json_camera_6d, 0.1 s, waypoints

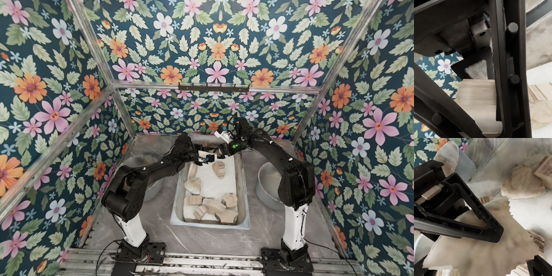R 50 83 825, -78 41 47, 48 -8 87, 91. L 28 76 840, 86 -6 50, 1 99 11, 37. Camera 865, 1 -69 -72
{"right": {"position": [0.050, 0.083, 0.825], "rotation": [-0.393, -0.910, 0.132, 0.479, -0.080, 0.874], "gripper": 0.091}, "left": {"position": [0.028, 0.076, 0.840], "rotation": [0.507, 0.086, -0.858, 0.009, 0.994, 0.105], "gripper": 0.037}}

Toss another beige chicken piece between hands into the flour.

{"right": {"position": [0.074, 0.064, 0.806], "rotation": [-0.388, -0.915, 0.108, 0.469, -0.096, 0.878], "gripper": 0.092}, "left": {"position": [0.029, 0.076, 0.839], "rotation": [0.508, 0.088, -0.857, 0.007, 0.994, 0.106], "gripper": 0.036}}
